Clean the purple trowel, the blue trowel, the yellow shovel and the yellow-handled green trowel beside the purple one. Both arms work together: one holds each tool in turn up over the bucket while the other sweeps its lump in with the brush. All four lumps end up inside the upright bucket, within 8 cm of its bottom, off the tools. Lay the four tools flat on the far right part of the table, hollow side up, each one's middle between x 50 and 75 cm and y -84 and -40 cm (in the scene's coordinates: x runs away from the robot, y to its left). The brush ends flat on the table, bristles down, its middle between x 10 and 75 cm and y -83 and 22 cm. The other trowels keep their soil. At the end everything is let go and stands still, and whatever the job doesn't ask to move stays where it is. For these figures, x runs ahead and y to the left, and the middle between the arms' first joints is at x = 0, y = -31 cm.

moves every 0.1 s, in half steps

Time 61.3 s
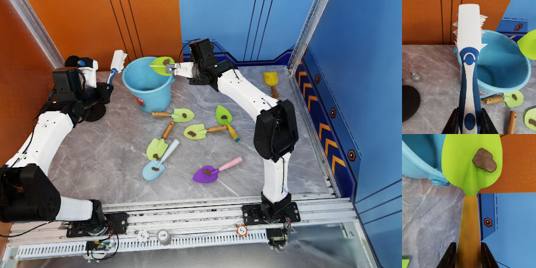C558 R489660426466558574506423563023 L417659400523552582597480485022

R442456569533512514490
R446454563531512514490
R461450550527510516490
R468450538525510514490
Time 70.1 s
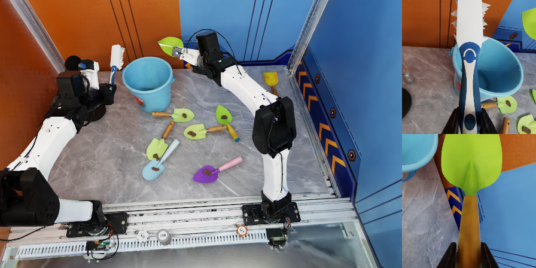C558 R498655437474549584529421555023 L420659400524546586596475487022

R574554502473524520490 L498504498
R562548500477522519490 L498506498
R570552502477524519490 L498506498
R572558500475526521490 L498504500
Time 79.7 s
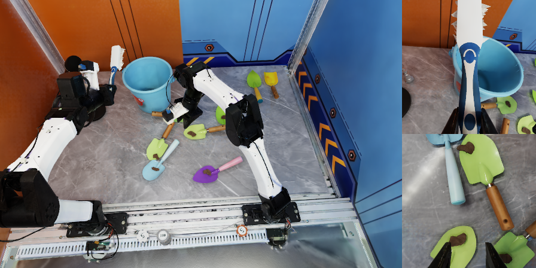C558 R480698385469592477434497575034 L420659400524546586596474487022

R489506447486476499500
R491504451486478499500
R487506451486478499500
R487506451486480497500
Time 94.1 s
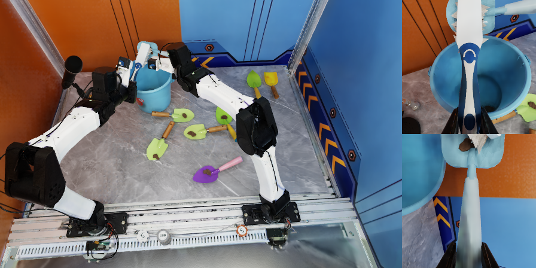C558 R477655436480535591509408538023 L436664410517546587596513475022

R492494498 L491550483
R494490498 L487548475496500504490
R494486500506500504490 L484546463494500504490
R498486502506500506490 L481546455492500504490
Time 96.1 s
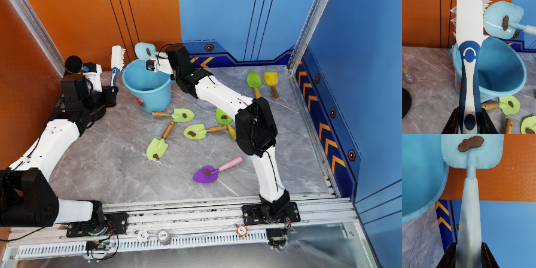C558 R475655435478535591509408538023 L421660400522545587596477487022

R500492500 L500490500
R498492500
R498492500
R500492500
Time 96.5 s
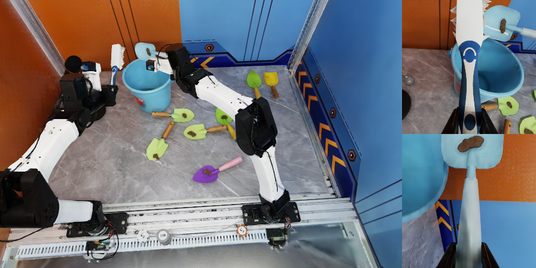C558 R475655435478535591509408538023 L421659400523544587596476487022

R500492500
R500492500
R498492500 L515496509499506514490
R498492500 L531492516498510530490
R500492500 L543490523497514544490
R500492500 L548502527493516552490
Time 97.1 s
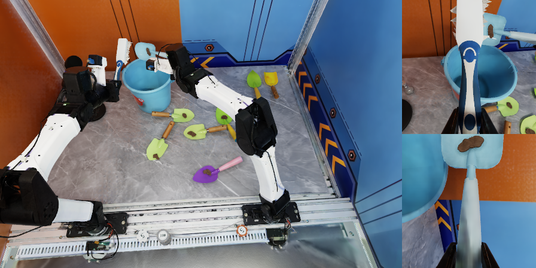C558 R475655435478535591509408537023 L427654402524544586597487480022

R498494500 L525522518489510541490
R498496500 L515532517488506539490
L513534515490504537490
L513528517492504534490
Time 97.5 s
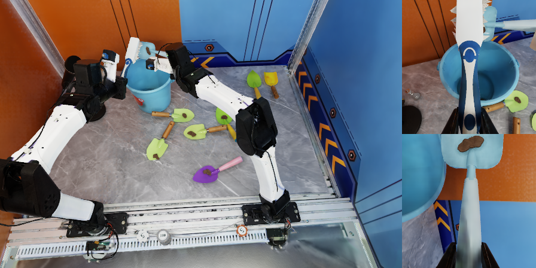C558 R475654435478534591509408537023 L432654405520550584597503475022

L513528519492504526490
L507530518493500518490
L505532522493498514490
L505532520495498510490
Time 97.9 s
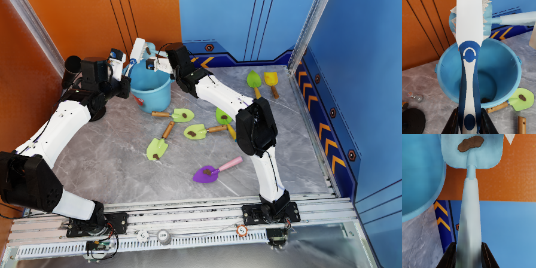C558 R475654435478534591510408537023 L433655407518552583596509473022

L507530520496498508490
L507528520498500506490
L507522522
L505518520
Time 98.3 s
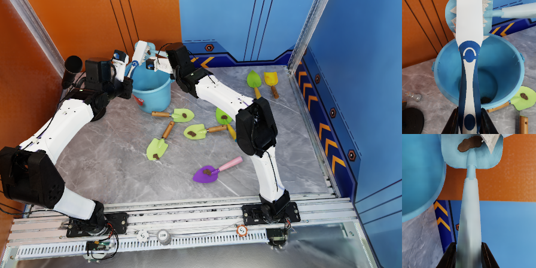C558 R475654435478534591510408537023 L434658408518554582596510473022

L503512516
L503508514
L503506514
L503508514
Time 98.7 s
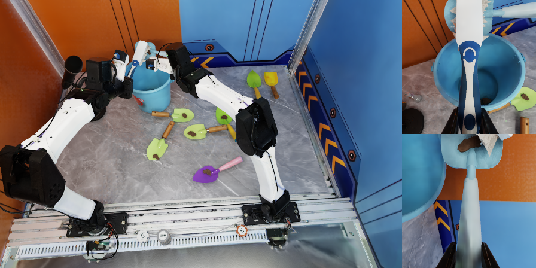C558 R475654435478534591510408537023 L434659409517554582596510473022

L501508512
L502506506
hold
hold
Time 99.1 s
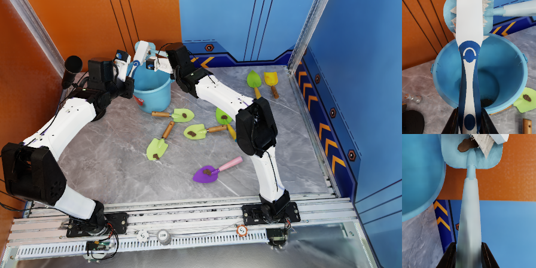C558 R476654435478534591510408537023 L435659410517554582596511473022

hold
hold
L500502506
L501504510
L501506512
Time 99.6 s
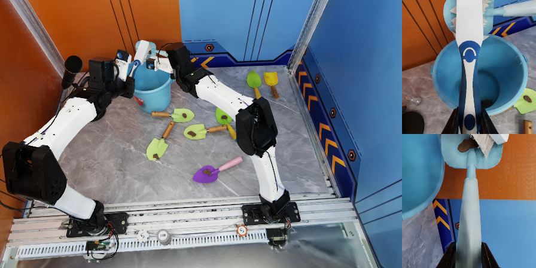C558 R476654435479534592510407536023 L435659410517554583595512473022

L499508510
L500510506
R496502498 L498512504
R494502498 L498514504
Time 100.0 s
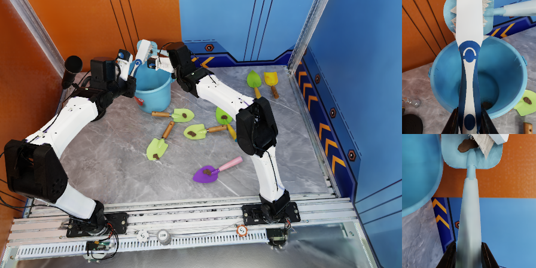C558 R477654436480534592510407536023 L436660411518553583595512472022

R494502496 L498516504
R494502496 L498518504
R492502496 L496520502
R492502496 L496524502
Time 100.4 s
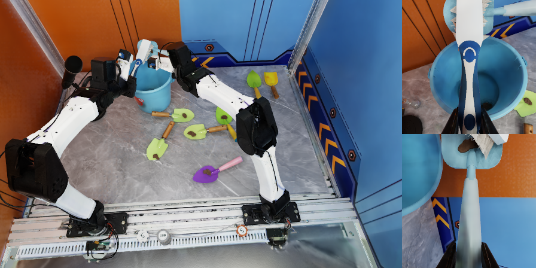C558 R477654436480534592510407536023 L436660412518553583595512472022

R492502496 L496526502
R492502496 L496530500
R492504496 L494532498
R494504496 L494534496
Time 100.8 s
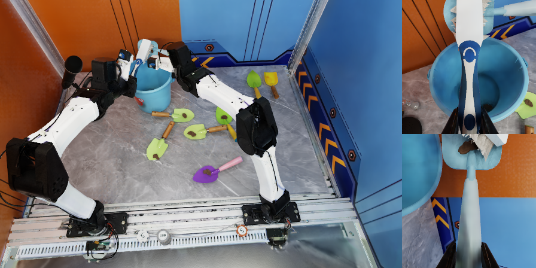C558 R477654436480533592511407536023 L436660413518552584595512472022

R494504496 L494534494
R494504496 L494534494494498502490
R496502496 L494532492494498502490
R496504498 L494530492494498502490
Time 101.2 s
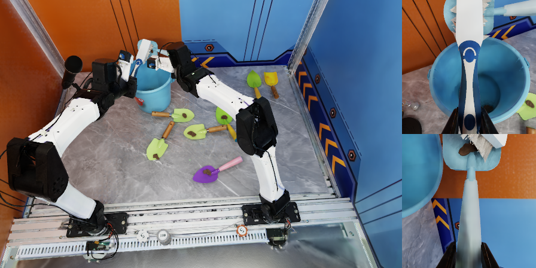C558 R477654436479534592510407536023 L436661413517551584595513473022

R498504498 L494530492494498502490
L494528492492498502490
L494526492492500502490
L496524492492500502490
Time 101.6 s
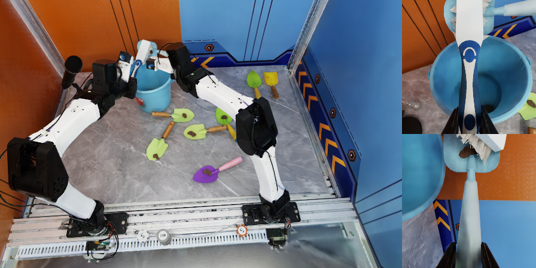C558 R476654435478534591510408537023 L436662413517551584595513473022

R506500502 L498522492494500502490
R506496502 L498518492494500500490
R506494504 L498514494
R506490504 L498508496
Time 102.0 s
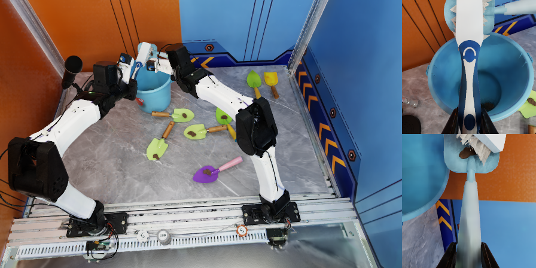C558 R476655435478536591508408538023 L436664412517552584595513473022

R506488506 L498506496
R506490506 L498506496
R506490506 L498506496
R506490506 L498506496
R506490504 L498506496
R506490504 L498506496
R506490504 L498506498
R504490504 L498506498
R504490504 L498504498
R502490504 L498504498
R502492504
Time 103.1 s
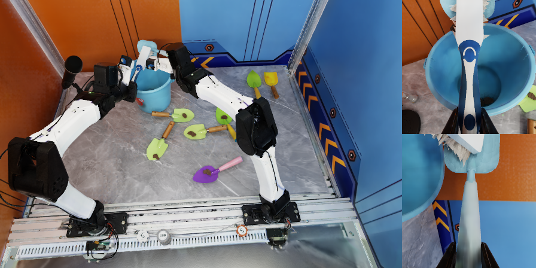C558 R476654435478533592510407536023 L435666411516556581595512473022

R504502500 L502488506
R504506500 L502484508506500498490
R502504498 L502486508506500498490
R502504498 L502486508506500498490
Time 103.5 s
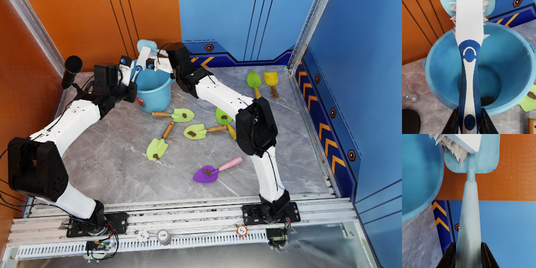C558 R476654435478533592510407536023 L435666411516556581595512473022

R502504498 L502486508506500498490
R502504498 L502486508506500498490
R502506498 L502488506
R502508498 L502488506
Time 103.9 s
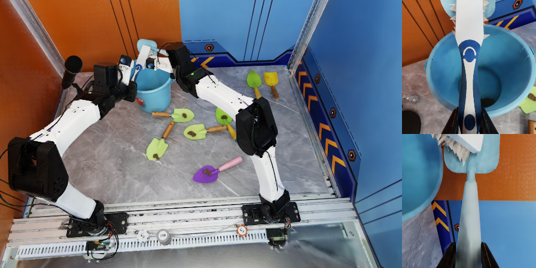C558 R476653435478533592510407536023 L435666411516555582595513473022

R502508498 L502492504
R500506498 L502494502
R500504498 L502494502
L500496500
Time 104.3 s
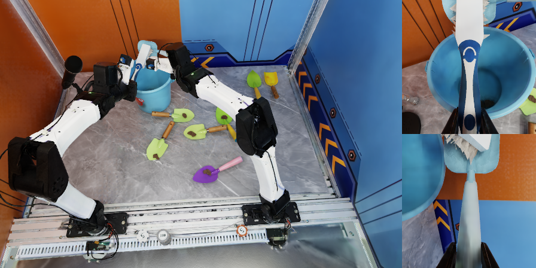C558 R476654435478534591510408537023 L435665412516554582596513473022

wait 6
L497500490500500502490
L493504482498498502490
L490514471
L486522463496498502490
L483526455
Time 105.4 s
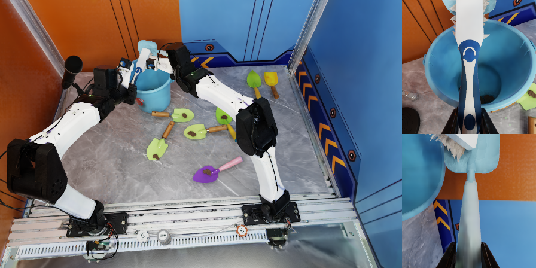C558 R476654435478534591510408537023 L434668409516556581595512473022

L481520455
L479518451
L479518449
L478506459502500494490
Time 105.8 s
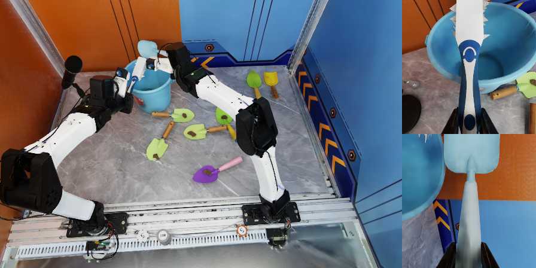C558 R476654435478534591510408537023 L431673402514557581596512475022

L478494469503498486490
L477470485502494474490
L479458491500492462490
L480450495497490456490
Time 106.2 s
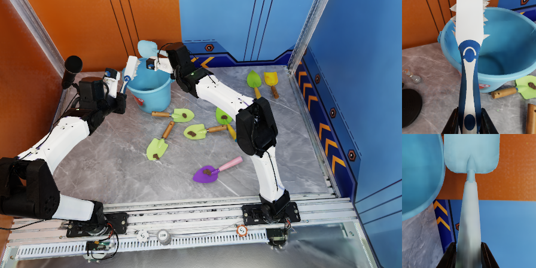C558 R476654435478534591510408537023 L425670401516555582598501480022

L482438499497490452490
L486430499497490450490
L488432497495490448490
L496456492494494462490
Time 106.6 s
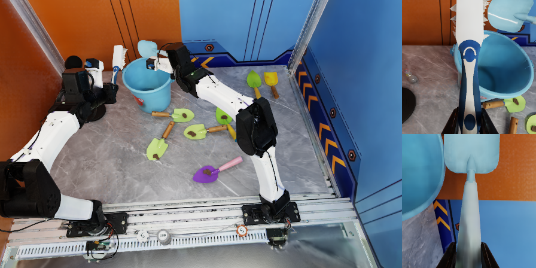C558 R476654435478534591510408537023 L420660403522550584597479488022

L507476486495500476490
L515494485495504488490
L513498485496504494490
L509496487
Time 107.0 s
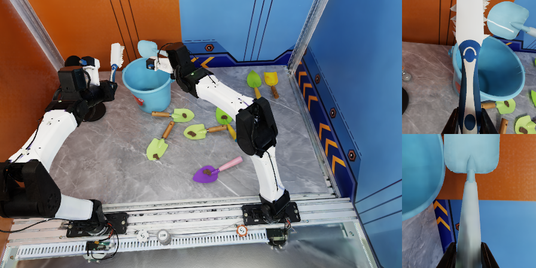C558 R476654435478534591510408537023 L420659403525550583595471489022

L507496486
L507494488
L505494490
L504498494
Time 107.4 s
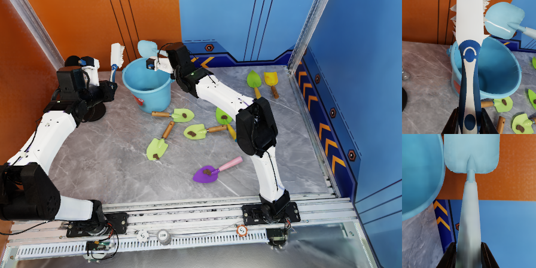C558 R476654435478534591510408537023 L421658402526550583595471488022

L502502498
L502504500
L500504500
hold
L500504502
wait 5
R527488492
